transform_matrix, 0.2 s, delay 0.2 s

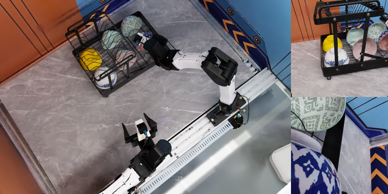R 481 -227 116, 79 -40 -46, 11 -64 76, 7. L 176 106 233, 97 -17 -15, -18 -98 -7, 93. Camera -53 215 1426, 23 -17 -96, -60 -80 0
right matrix: 0.597 0.112 0.794 0.481 0.654 -0.641 -0.401 -0.227 0.464 0.759 -0.456 0.116; gripper: 0.007
left matrix: 0.136 -0.179 0.974 0.176 -0.098 -0.981 -0.167 0.106 0.986 -0.072 -0.151 0.233; gripper: 0.093

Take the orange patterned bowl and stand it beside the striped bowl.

right matrix: 0.607 0.089 0.789 0.477 0.646 -0.634 -0.426 -0.230 0.462 0.768 -0.443 0.098; gripper: 0.000
left matrix: 0.135 -0.178 0.975 0.176 -0.098 -0.981 -0.165 0.106 0.986 -0.073 -0.150 0.233
